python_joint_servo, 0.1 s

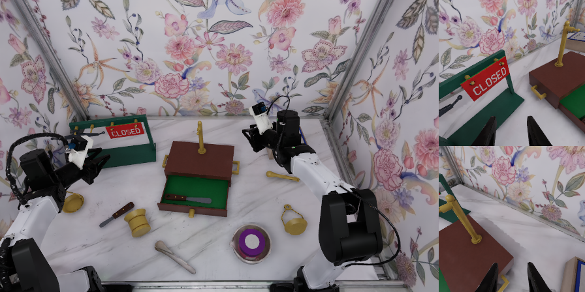R joints 9 93 66 1 -25 -11, 465 -157 224, 74 55 -39, 59 -81 -2, 32. L joints 23 72 41 6 52 29, 363 313 221, 82 -51 -25, -56 -82 -15, 34. Camera -144 -53 865, 64 0 -77, -1 -100 0
right.servo_j([0.162, 1.617, 1.154, 0.016, -0.431, -0.189])
right.gripper.move(0.032)
left.servo_j([0.394, 1.250, 0.724, 0.098, 0.916, 0.499])
left.gripper.move(0.034)

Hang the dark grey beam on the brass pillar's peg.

right.servo_j([0.144, 1.566, 1.190, -0.043, -0.481, -0.209])
left.servo_j([0.418, 1.338, 0.623, 0.520, 0.718, 0.267])
left.gripper.move(0.039)
